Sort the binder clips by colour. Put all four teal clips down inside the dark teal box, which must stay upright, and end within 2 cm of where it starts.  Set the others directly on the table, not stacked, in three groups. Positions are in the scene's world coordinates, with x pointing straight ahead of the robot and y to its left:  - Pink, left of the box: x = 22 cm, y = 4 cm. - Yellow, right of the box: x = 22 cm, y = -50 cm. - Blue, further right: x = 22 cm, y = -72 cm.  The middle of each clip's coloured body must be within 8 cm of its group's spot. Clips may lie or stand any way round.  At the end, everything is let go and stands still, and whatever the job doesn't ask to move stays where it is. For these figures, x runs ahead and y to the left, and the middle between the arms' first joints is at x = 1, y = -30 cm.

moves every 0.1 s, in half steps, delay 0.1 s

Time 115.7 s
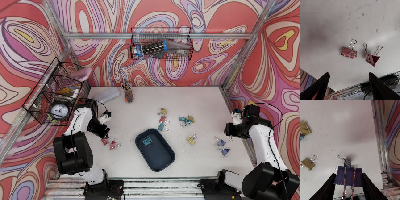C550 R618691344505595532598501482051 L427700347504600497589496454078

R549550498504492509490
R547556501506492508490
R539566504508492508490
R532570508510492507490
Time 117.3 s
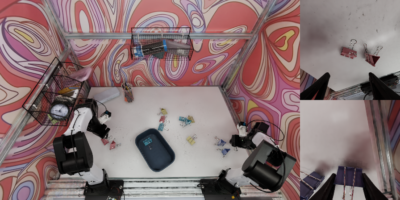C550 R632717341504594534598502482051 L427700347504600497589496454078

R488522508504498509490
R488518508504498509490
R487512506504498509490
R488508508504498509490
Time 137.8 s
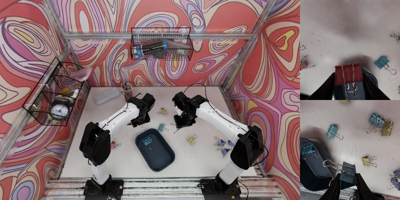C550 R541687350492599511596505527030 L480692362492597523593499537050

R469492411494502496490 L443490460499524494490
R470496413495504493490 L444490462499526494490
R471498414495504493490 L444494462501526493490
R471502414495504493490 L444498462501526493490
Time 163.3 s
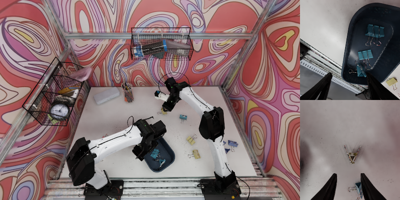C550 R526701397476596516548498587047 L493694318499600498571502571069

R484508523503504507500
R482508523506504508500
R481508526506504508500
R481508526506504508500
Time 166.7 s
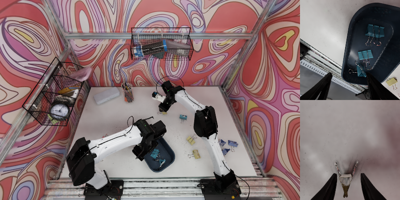C550 R521713404472594520551497586047 L493694318499600498571502571069

R499516487
R499516487
R500514489
R499508492
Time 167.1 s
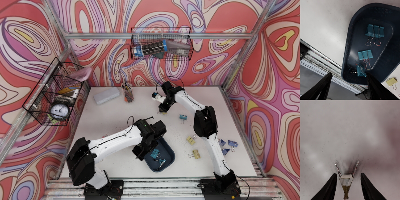C550 R521714403472594519551498586047 L493694318499600498571502571069

R500506496
R501504497
R502504499
R502500499
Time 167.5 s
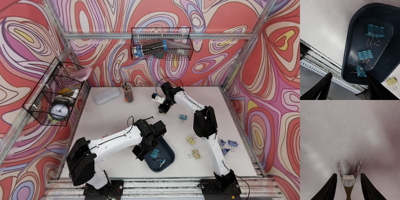C550 R521715403472594518551498586047 L493694318499600498571502571069

hold
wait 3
R500498500502502499462
R501500502502502499462
R501498502502502499480
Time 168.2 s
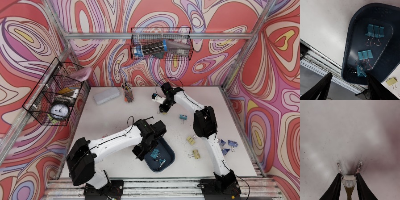C550 R521715403472594518551498586030 L493694318499600498571502571069

R502498499500500500480
R502498499500500500480
hold
R504482498
R504466498
R509438490
R511408486
R519384474
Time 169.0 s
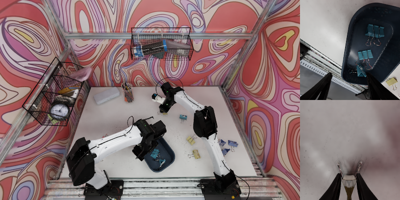C550 R522714401475596515551501586030 L493694318499600498571502571069

R528362464509500505490
R523378472511500506490
R515412485511500504490
R508456499505500502490
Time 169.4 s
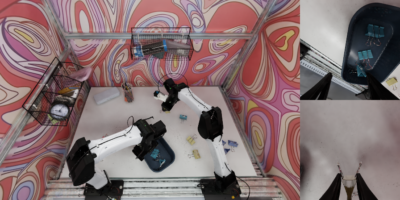C550 R524699396473595518551498586030 L493694318499600498571502571069

R506484499
R504486500
R504486505
R501484508
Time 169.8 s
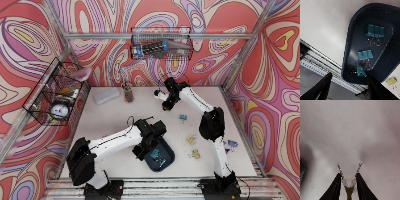C550 R525699395474595517552499586030 L493694318499600498571502571069

R500484509
R497486508
R500494504
hold
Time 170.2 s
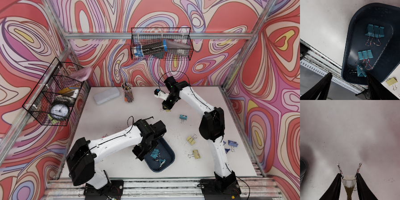C550 R525697396473595518552498586030 L493694318499600498571502571069

hold
R506506484
R512512468
R524516446
R526502440506498504490
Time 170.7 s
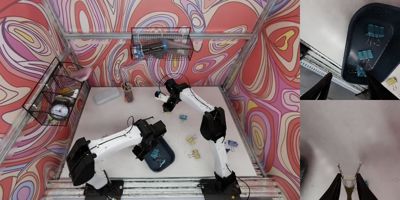C550 R527701392475596514551500586030 L493694318499600498571502571069

R525488443511500506490
R522484446514500507490
R523488444514500507490
R523494439511500506490
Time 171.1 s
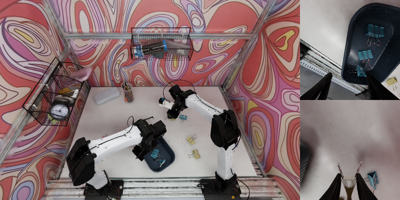C550 R534702379475596515551500586030 L493694318499600498571502571069

R524494437509500505490
R523492437508500503490
R523492433508500503490
R524494430505500502490
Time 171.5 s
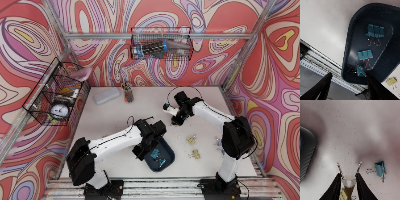C550 R539702367474595516551499586030 L493694318499600498571502571069

R527496427
R527496429
R528500426
R530502425
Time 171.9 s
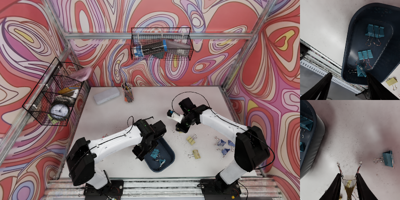C550 R544701357473595517550499587030 L493694318499600498571502571069

R530510425
R529516428
R519516450
R512528464
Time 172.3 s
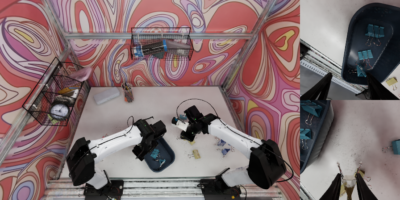C550 R549701345473595517550498587030 L493694318499600498571502571069

R508538474
R510546474
R506532484
R500524496505504502490
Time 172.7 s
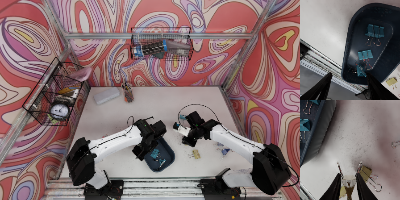C550 R551707340474595516550499587030 L493694318499600498571502571069

R496522502506504504490
R497526499505502502490
R498526496
R498522496
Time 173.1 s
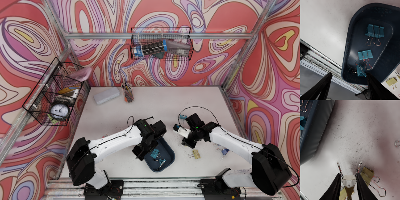C550 R551710340473595518550498586030 L493694318499600498571502571069

R498524496
R500528496
R500528496
R499526494
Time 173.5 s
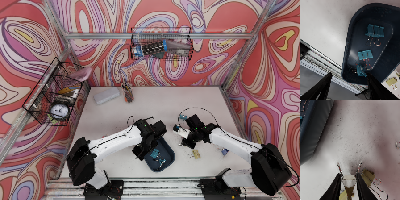C550 R551711341472594519550497586030 L493694318499600498571502571069

R499520494
R501518493
R503518492
R502518490
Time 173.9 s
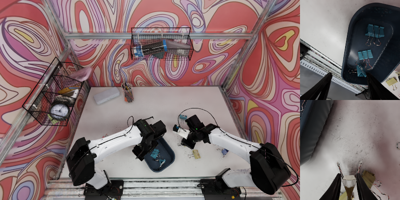C550 R550712341472594520550497586030 L493694318499600498571502571069

R504518489
R503514492
R501508497
hold
